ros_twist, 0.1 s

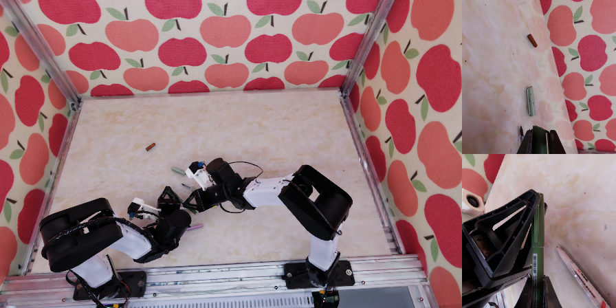R 220 81 66, 0 84 -55, 52 -46 -72, 10. L 265 150 67, 96 13 -24, 27 -28 92, 16. Camera -137 -44 913, 53 -2 -84, -5 -100 -1

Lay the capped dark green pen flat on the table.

right_twist: {linear: {x: -0.006, y: 0.001, z: 0.001}, angular: {x: 0.00, y: 0.00, z: -0.03}}
right_gripper: {position: 0.000}
left_twist: {linear: {x: 0.011, y: 0.004, z: 0.007}, angular: {x: -0.05, y: -0.03, z: -0.01}}
left_gripper: {position: 0.000}
